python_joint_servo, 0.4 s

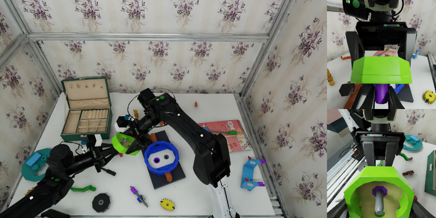R joints 36 121 117 -74 -56 -72, 263 73 224, -40 74 -54, 89 46 -4, 77. L joints -16 56 18 33 46 0, 245 107 213, 46 -88 -6, -88 -47 5, 17. Camera -113 -62 867, 65 -1 -76, 0 -100 2
right.servo_j([0.632, 2.117, 2.039, -1.285, -0.984, -1.256])
right.gripper.move(0.077)
left.servo_j([-0.282, 0.978, 0.317, 0.573, 0.810, 0.005])
left.gripper.move(0.017)

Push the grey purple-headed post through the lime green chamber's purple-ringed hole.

right.servo_j([0.630, 2.120, 2.043, -1.289, -0.984, -1.260])
right.gripper.move(0.036)
left.servo_j([-0.276, 0.981, 0.310, 0.582, 0.814, 0.006])
left.gripper.move(0.032)
